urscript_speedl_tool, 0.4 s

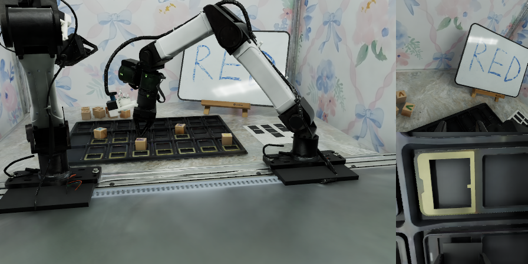R -180 347 1002, -22 97 -1, -13 -2 99, 30. L -322 97 1044, 51 5 86, 79 -41 -45, 27. Camera 373, 0 32 95, 100 0 0

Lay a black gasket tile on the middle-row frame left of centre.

speedl(in_tool([0.000, 0.000, -0.001, -0.01, 0.00, 0.00]), a=5) # right
rq_move(190) # right
speedl(in_tool([-0.002, 0.000, 0.001, 0.00, -0.01, -0.01]), a=5) # left
rq_move(182) # left
